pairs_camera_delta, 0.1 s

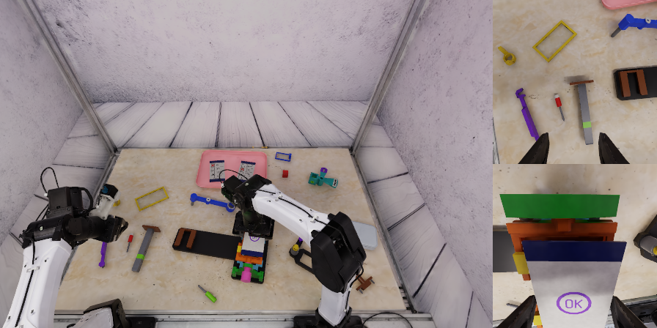R 26 227 823, 6 66 75, 98 9 -16, 68. L -389 180 776, 15 14 98, 97 19 -18, 44. Camera 892, 0 -66 -75

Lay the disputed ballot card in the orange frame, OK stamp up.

R: position x=-1 y=+4 z=+3 rotation rx=-0.6 ry=-0.2 rz=-0.4 grip=-1 | L: position x=+0 y=+0 z=+0 grip=-1
